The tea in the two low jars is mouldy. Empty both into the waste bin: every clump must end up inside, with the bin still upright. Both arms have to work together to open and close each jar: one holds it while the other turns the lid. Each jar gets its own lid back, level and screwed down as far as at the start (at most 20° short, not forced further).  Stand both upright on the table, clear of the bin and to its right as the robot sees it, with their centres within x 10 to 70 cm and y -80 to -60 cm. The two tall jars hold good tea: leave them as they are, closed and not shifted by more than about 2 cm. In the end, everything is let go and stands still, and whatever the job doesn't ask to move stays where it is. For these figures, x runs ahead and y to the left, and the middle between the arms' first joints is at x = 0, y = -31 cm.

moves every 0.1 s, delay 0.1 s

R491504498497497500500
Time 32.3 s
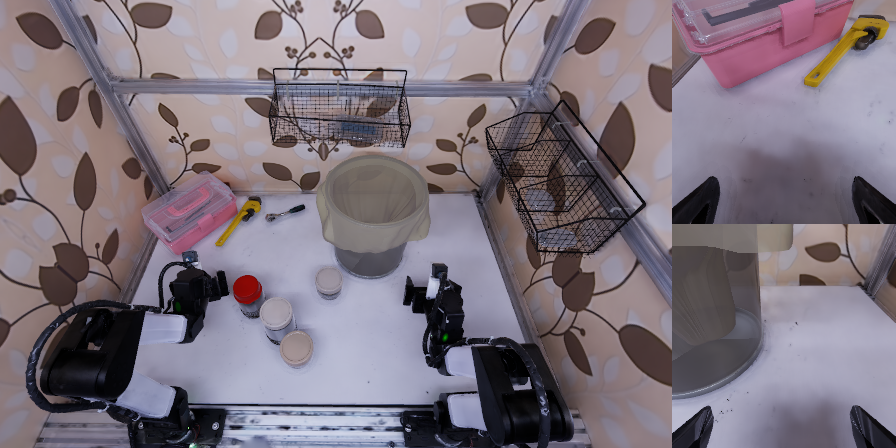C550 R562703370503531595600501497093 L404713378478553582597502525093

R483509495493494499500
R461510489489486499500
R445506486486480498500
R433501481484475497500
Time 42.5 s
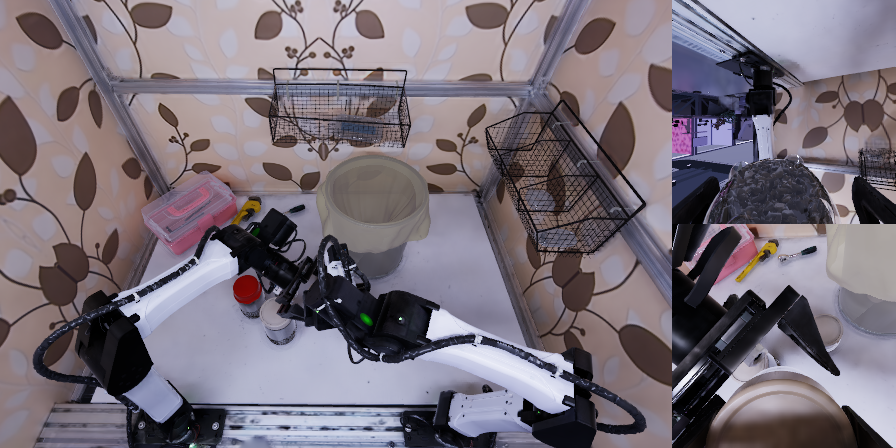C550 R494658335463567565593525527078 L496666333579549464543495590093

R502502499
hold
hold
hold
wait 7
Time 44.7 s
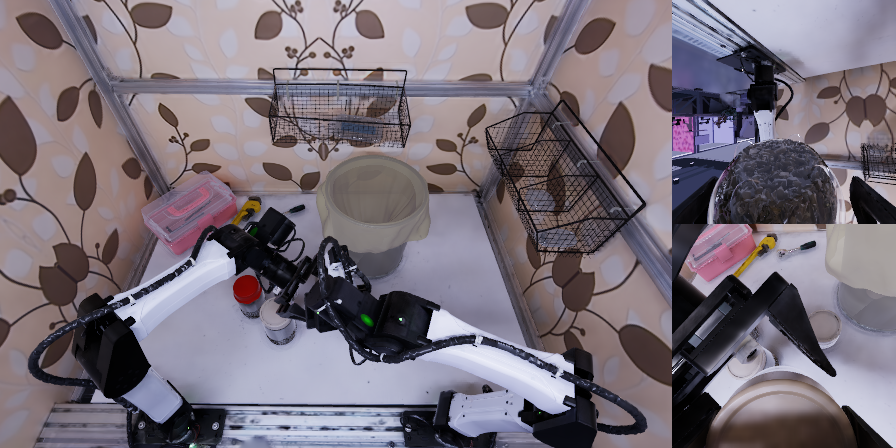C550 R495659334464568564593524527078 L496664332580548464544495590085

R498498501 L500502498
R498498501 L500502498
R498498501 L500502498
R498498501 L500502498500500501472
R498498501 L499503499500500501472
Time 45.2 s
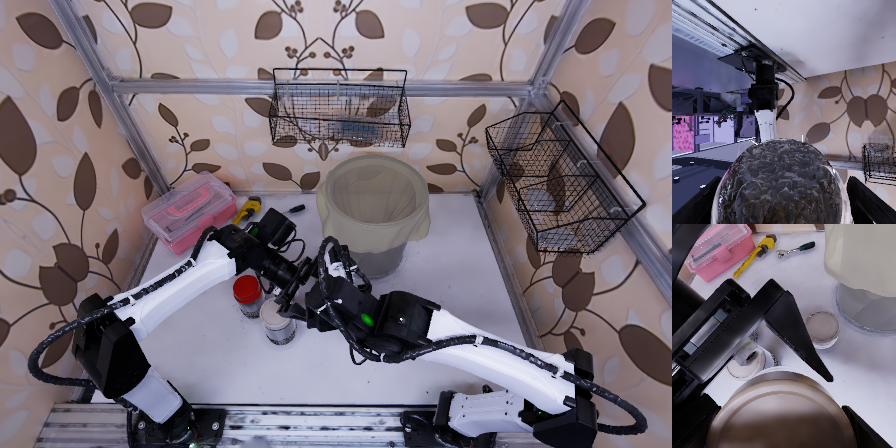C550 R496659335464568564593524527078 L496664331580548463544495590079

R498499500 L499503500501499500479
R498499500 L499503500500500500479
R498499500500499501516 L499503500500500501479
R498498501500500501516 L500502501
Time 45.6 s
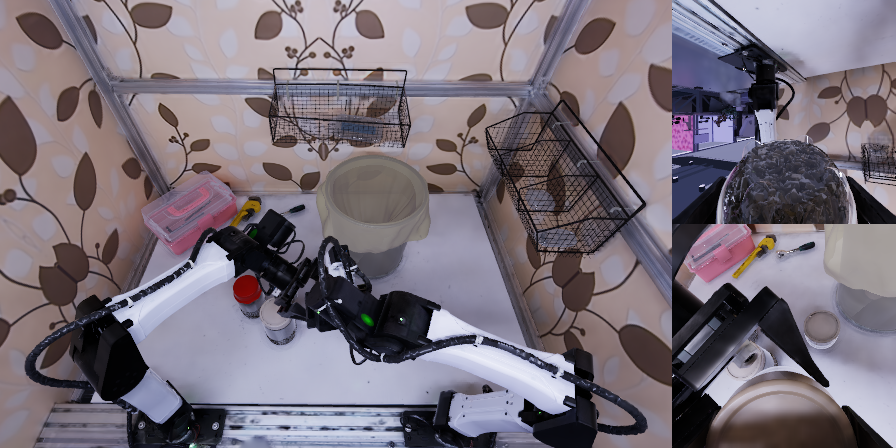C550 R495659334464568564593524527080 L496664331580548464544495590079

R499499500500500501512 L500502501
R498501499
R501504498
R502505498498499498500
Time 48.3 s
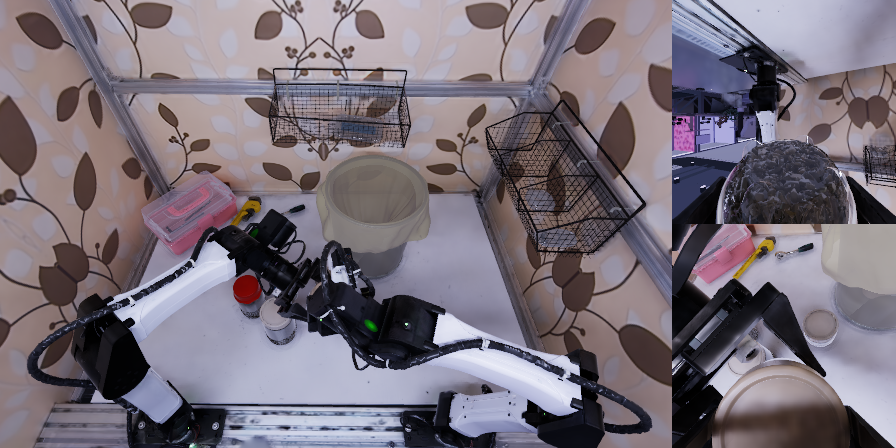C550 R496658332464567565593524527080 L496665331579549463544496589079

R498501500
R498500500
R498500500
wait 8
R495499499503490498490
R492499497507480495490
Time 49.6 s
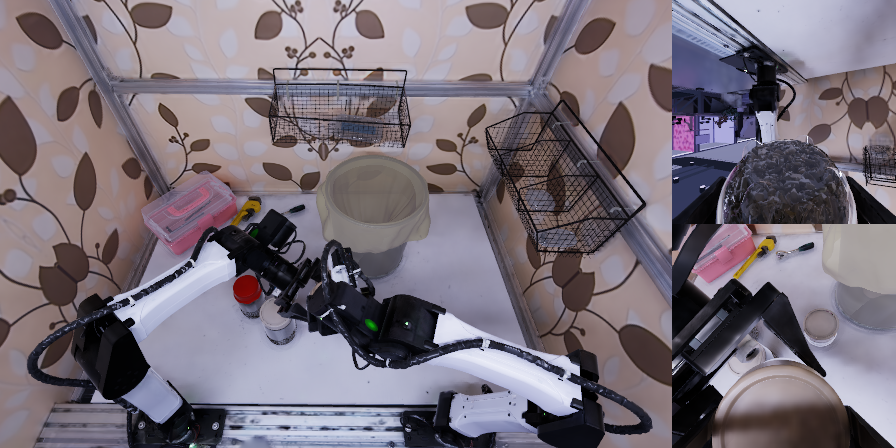C550 R496658332463567564593524528080 L496665331579549463544496590079

R491499495512463492490
R491499492517450489490
R492499490520441486490
R492500487523436485490
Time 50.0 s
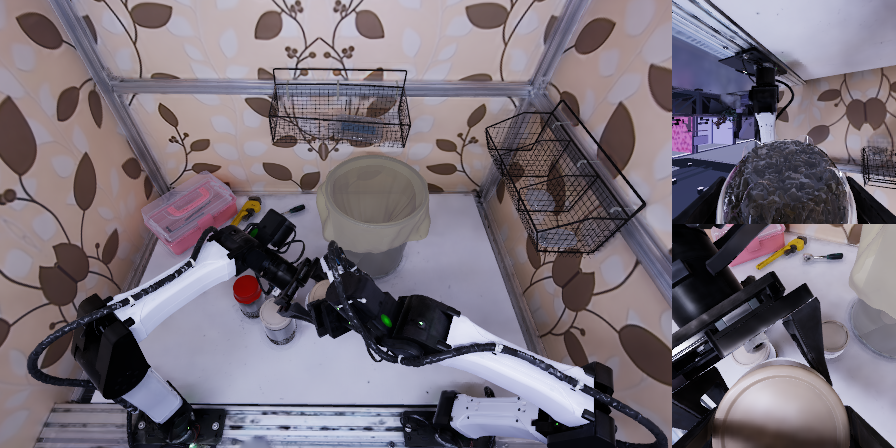C550 R496658333446564555578512562080 L495665332579549464543496590079

R493501485524434484490
R495502484525433484490 L500500498
R496502484524435485490 L500500497
R498501485522437485490 L500499497
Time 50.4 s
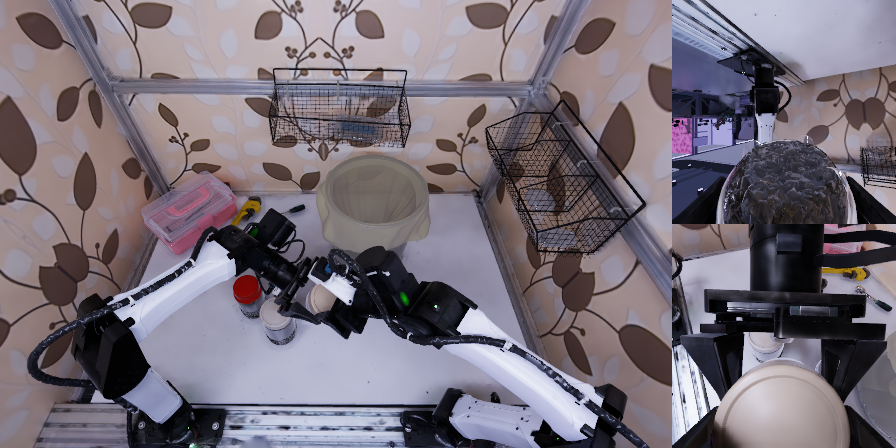C550 R495658333430564531530486595080 L495665332579550465543495590079

R498499488517449489490 L500499497
R499498491513461492490 L500498496
R502494490508476496490 L501498496
R504490489503485497490 L501498496
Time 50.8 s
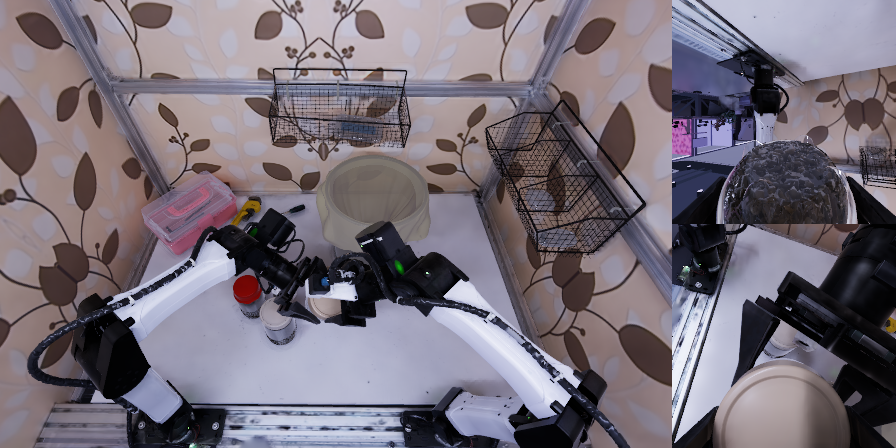C550 R495658332428569511487472595080 L495665332579550465543495590079

R506484489501492499490 L501499497
R508479489499496499490
R507479492
R506481493499499501490 L499502501
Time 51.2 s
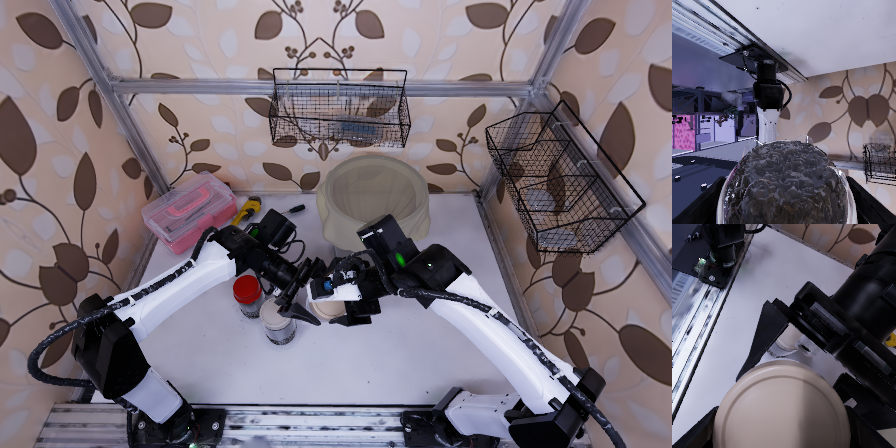C550 R496654330429569508481470594080 L496664331580548463545495589079

R504488495 L499502501
R504495496 L499502502
R506500497498501497490 L498503503
R506501498498501497490 L498502503
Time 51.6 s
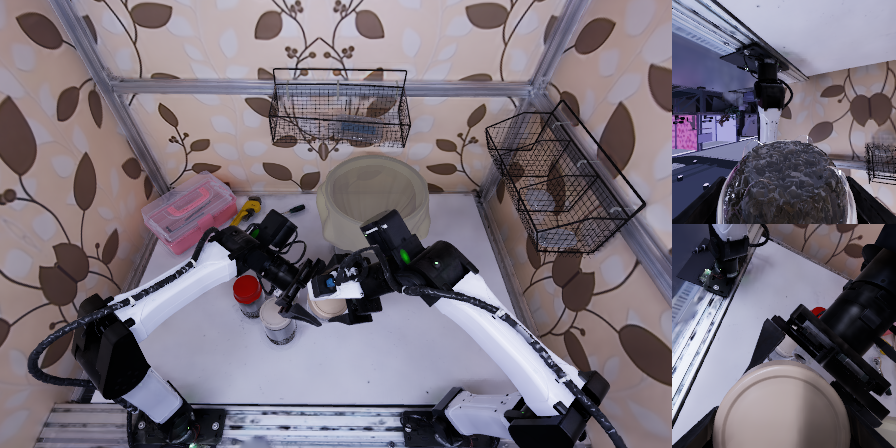C550 R496650330426567506480469593080 L496664331579548462545495589079

R507501498498502497490 L498502503
R507501498498502497490 L498502503
R506502498498502496490 L498501502
R506502498498502497490
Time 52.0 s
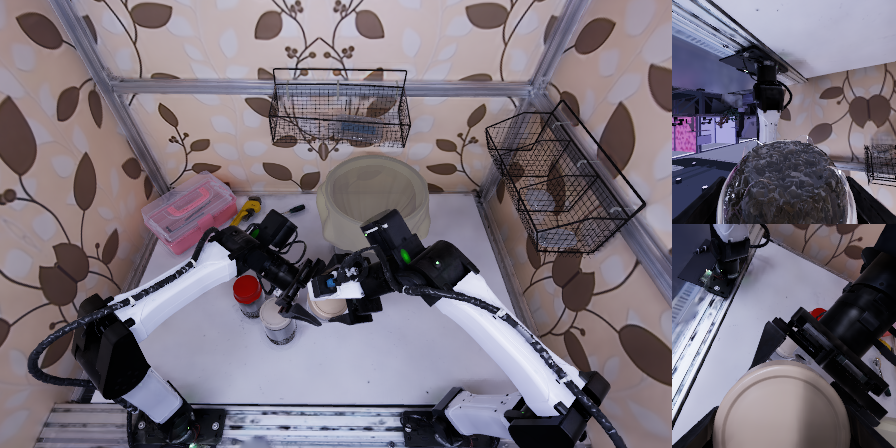C550 R496650329426567506480469593080 L496665331579549463545495589079

R505503499498502497490
R504505501499501497490
R503503502
R501502502
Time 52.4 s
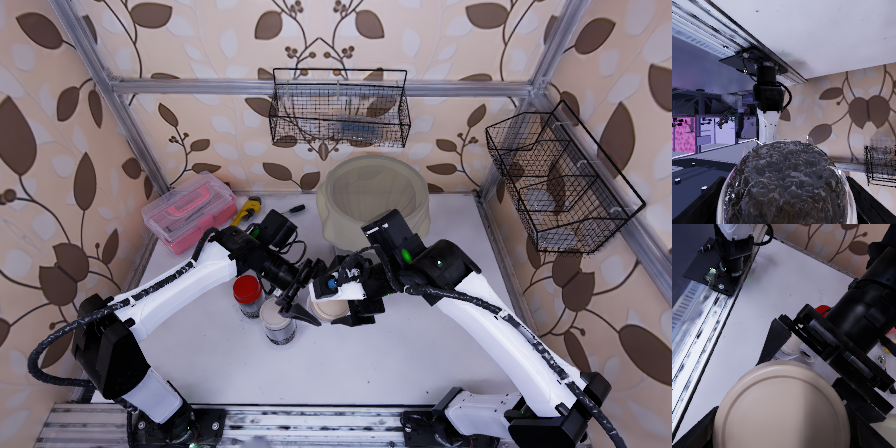C550 R497650328428569505480471594080 L496665331579549463545495589079

R500500502
hold
hold
hold
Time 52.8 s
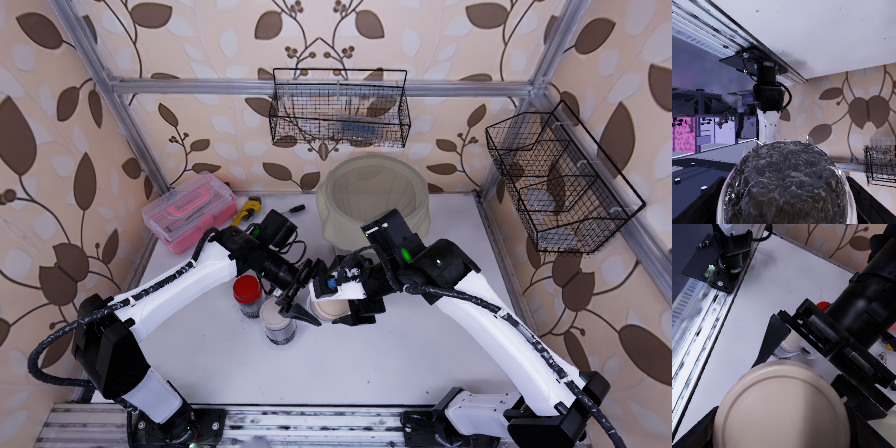C550 R497651329428569506480471594080 L496665331579549463545495589079

R507500497 L499500500500499500490
R516500493499498499490 L499499502
R533499484 L500491511507497499490
R545497473499497500490 L501482520514495498490
R545494466499497502490 L503463535524491495490
R540497463498496503490 L504445547533488492490
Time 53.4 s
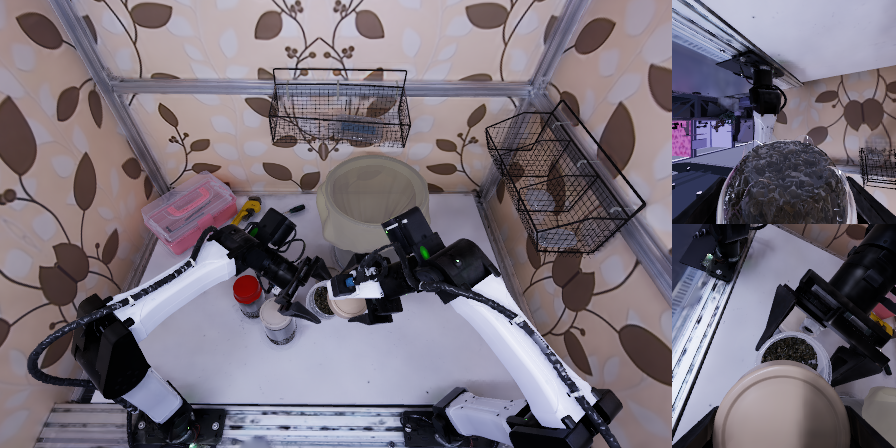C550 R510648327429570511483468593080 L496664335580552469541491591079

R523503471496495502490 L504432556538485490490
R511507480495495501490 L503426559540483490490
R502508486495495501490 L504429563539481490490
R500507489495496501490 L505434568538479491490
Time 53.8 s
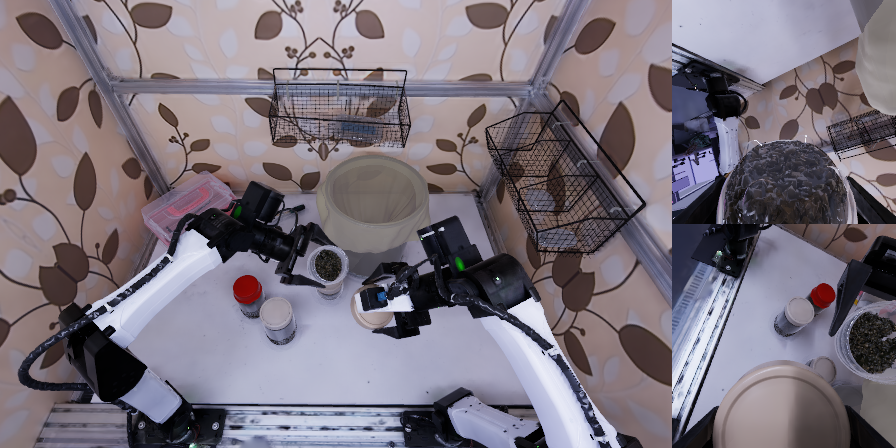C550 R516647322428569510482468593080 L497646350586551498526458587079

R499506490496497501490 L508442574535478492490
R499505491496498501490 L510448581533477492490
R499505492496498501490 L515462589530477493490
R499505492496498501490 L516473593527476494490
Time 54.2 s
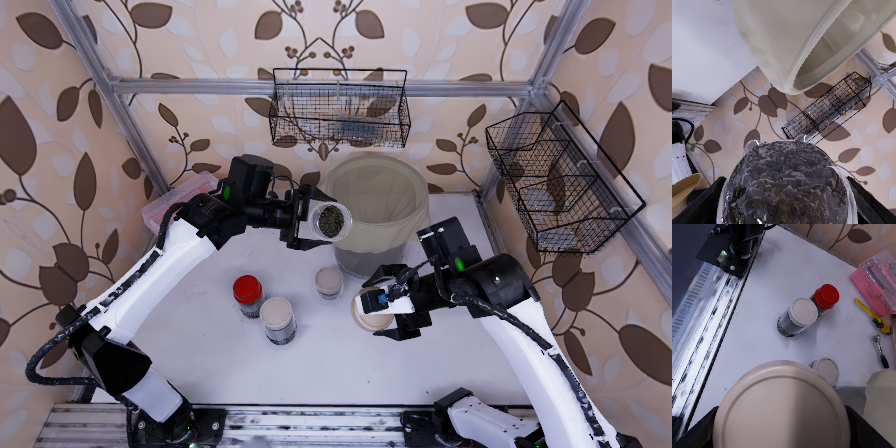C550 R516648322429569509481469593080 L499633369586543528508435576079

R499504493497498501490 L517480589529479496490
R499501495 L516480582533483498490
R499500496 L513476564541491503490
R499499498 L511472549548498509490
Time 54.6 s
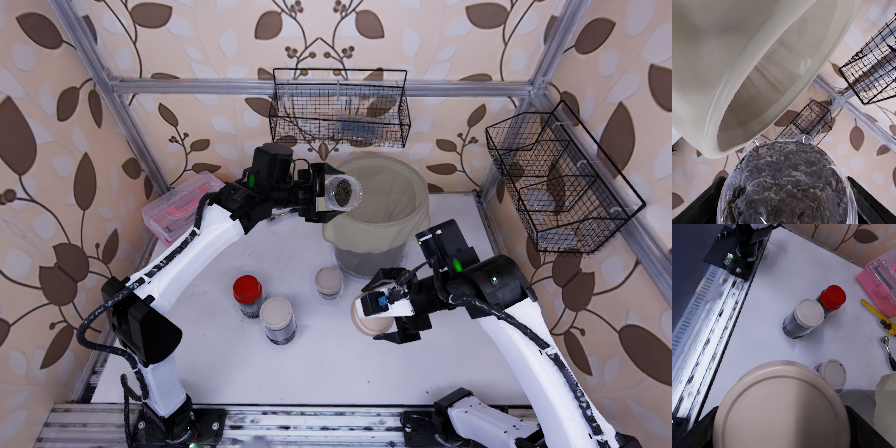C550 R516649320428569507481471594080 L505638390580540545500425566079

L508467533554504515490
L508463525558507519490
L509463520560509523490
L510466518561510525490
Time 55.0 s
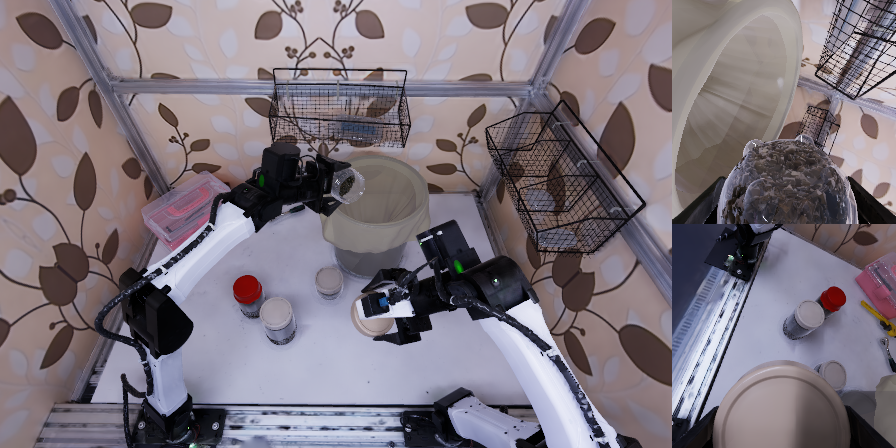C550 R516649320428569506480471594080 L506638398577533554520406529079

L511470517561510526490
L513472515561510527490
L514473513560509528490
L515474512560509529490
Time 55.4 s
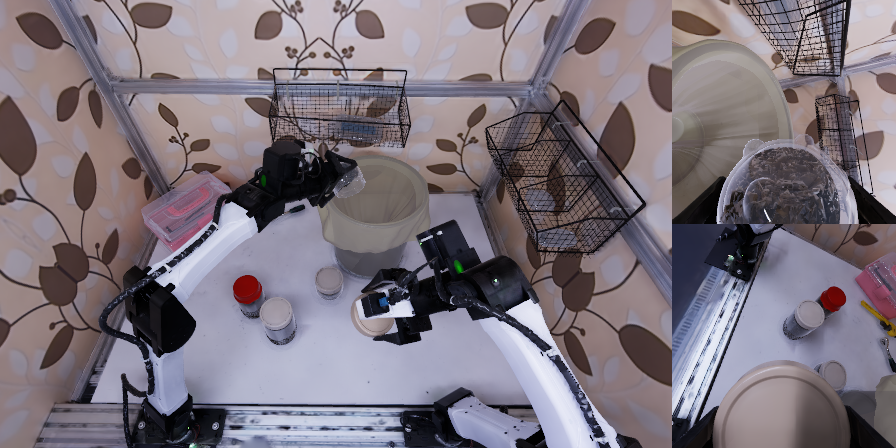C550 R516649320428569506480471594080 L507636402577528558546413481079

L515476512560508529490
L514477512559507529490
L513477512559506530490
L512478511559505530490
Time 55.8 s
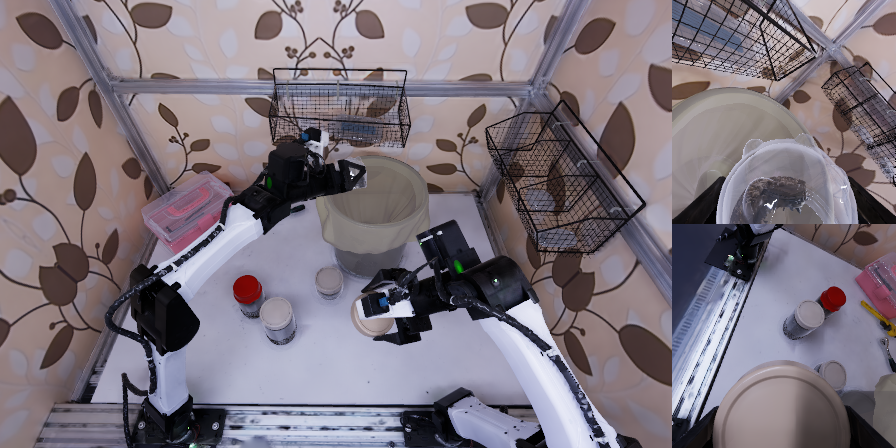C550 R516649320428569506480471594080 L510635404576523560562447442079

L512481510556505529490
L512483510553504528490
L511486509543502521490
L510487508534501516490
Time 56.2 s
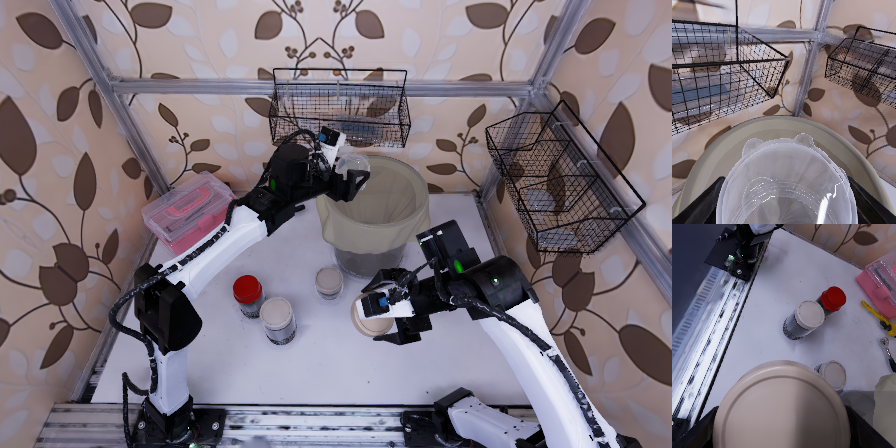C550 R516649320428569506480471594080 L512633405576518562564494423079

L508487506524500508490
L507486506518499503490
L507485505514498500490
L506485505512498499490
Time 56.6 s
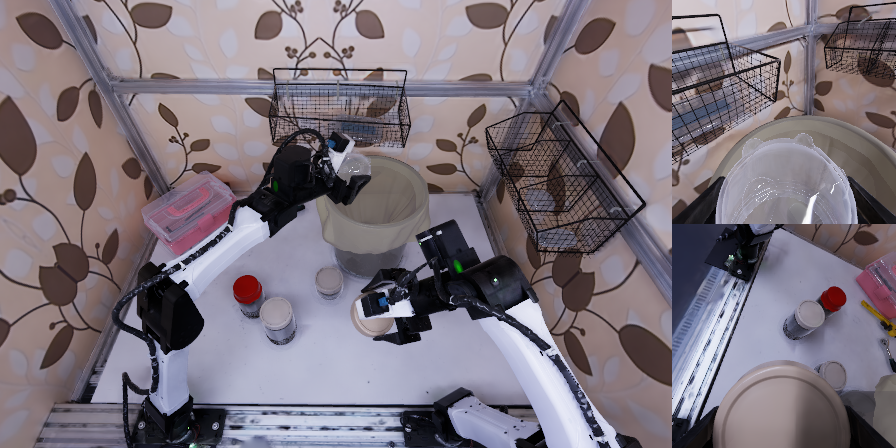C550 R516649320428569506480471594080 L512633406576517563562509422079

L507486504511498498490
L507486504510498497490
L506487504509498497490
L503487503507499497490
